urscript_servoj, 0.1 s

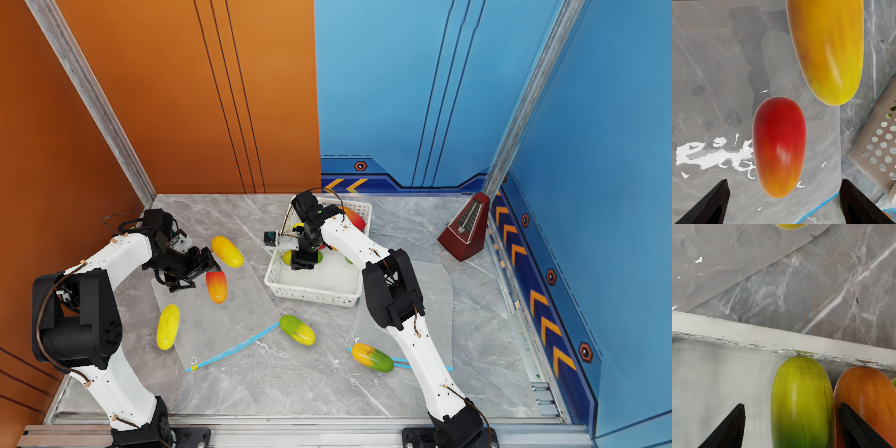R joints 33 146 131 -53 -17 -57, 460 51 54, 16 44 -89, 98 1 19, 68. L joints 6 104 73 -47 22 -18, 376 285 81, 24 -35 -90, 33 -85 42, 82. Camera -136 -58 890, 65 -1 -76, 0 -100 1
servoj([0.5746, 2.5446, 2.2805, -0.9208, -0.2886, -0.9905]) # right
rq_move(70) # right
servoj([0.1083, 1.8193, 1.2691, -0.8177, 0.3817, -0.3176]) # left
rq_move(34) # left

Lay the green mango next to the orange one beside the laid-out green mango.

servoj([0.5745, 2.5753, 2.2468, -0.8142, -0.2969, -1.0172]) # right
rq_move(72) # right
servoj([0.1407, 1.7887, 1.3356, -0.9520, 0.3886, -0.2627]) # left
rq_move(33) # left
